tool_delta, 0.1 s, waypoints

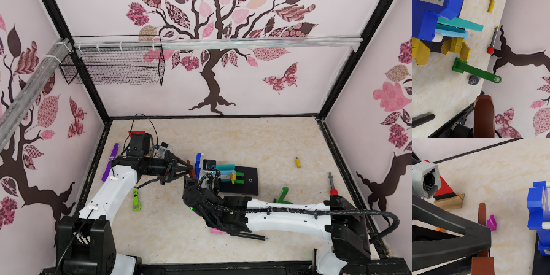R -45 680 381, -36 40 84, 89 41 19, 49. L -66 683 425, 89 42 19, 36 -89 26, 13. Camera 894, 0 77 64, 100 0 0

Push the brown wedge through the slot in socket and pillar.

R500500499500500500497 L500500500500500500487
